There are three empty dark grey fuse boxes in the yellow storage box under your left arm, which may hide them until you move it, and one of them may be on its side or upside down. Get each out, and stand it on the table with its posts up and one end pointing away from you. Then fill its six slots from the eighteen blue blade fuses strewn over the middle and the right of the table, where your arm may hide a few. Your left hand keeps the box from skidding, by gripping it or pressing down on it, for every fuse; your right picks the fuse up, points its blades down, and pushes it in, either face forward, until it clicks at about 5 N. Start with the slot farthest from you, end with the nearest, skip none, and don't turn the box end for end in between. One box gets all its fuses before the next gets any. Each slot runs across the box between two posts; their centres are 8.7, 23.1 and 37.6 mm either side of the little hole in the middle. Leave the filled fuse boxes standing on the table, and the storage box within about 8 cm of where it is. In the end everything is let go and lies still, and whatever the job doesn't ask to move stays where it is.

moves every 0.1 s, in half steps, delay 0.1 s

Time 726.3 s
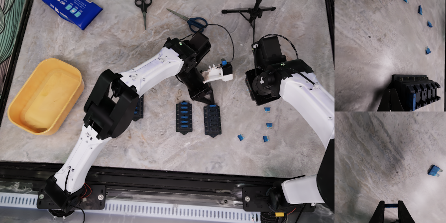C572 R564696333507596529534524409017 L533708328557571459511444418000

R467436491543466464490 L476550498502500516500
R465436491543466466490 L476550498502500516500
R465438491543468466490 L476550498502500516500
R465440489545468465490 L476550498502500516500
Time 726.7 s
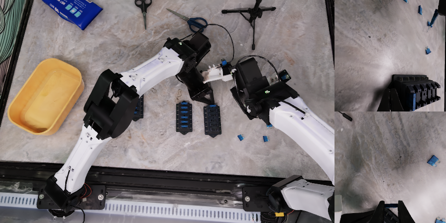C572 R556693326514589543557528423017 L533708328557571459511444418000

R463442492545470467490 L476550498502500516500
R463442492545470467490 L476550498502500516500
R463442496545472469490 L476550498502500516500
R464442498545472469490 L476550498502500516500
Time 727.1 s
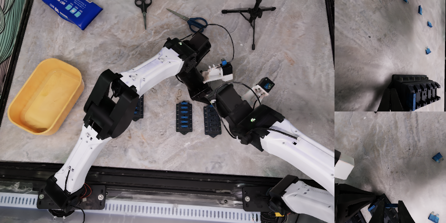C572 R548691319517580558577526442017 L533708328557571459511444418000

R464444500543472472490 L476550498502500518500
R464446502544472474490 L476550498502500516500
R464446504544470474490 L476550498502500516500
R464448506544470474490 L476550498502500516500
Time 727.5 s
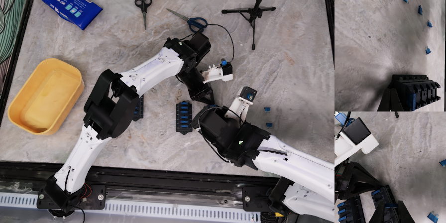C572 R541690315516568571590519462017 L533708328557571459511444418000

R467448511544470476490 L476550498502500516500
R467448513544470478490 L476550498502500516500
R470450519544470478490 L476550498502500516500
R468450523542468480490 L476550498502500516500
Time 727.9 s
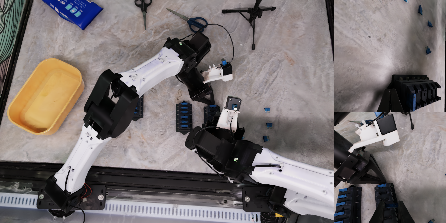C572 R537690312511556582598506483017 L533708328557571459511444418000

R471456529539474486490 L476550498502500516500
R473460533535480492490 L476550498502500516500
R473468537530488501490 L476550498502500518500
R477476536523494506490 L476550498502500516500
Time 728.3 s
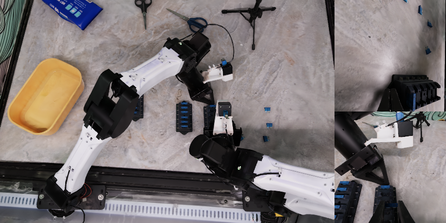C572 R536692313504547588600495499017 L533708328557571459511444418000

R481474532519500508490 L476550498502500516500
R485472532517502512490 L476550498502500516500
R485474528515502513490 L476550498502500516500
R491480527513504513490 L476550498502500516500
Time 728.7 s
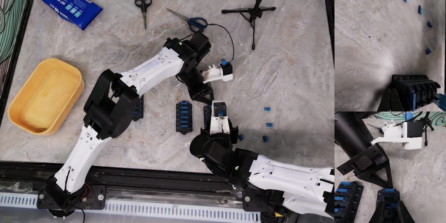C572 R534694316502543590600493502017 L533708328557571459511444418000

R488480523511502511490 L476550498502500516500
R488482523511502513490 L476550498502500518500
R488478519511502513490 L476550498502500516500
R488478519511502513490 L476550498502500516500
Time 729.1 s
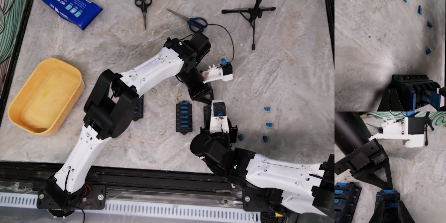C572 R534696317502542591600493501017 L533708328557571459511444418000

R490480517509502511490 L476550498502500516500
R490478517509502511490 L476550498502500516500
R490476517509502511490 L476550498502500516500
R490472517509502511490 L476550498502500518500
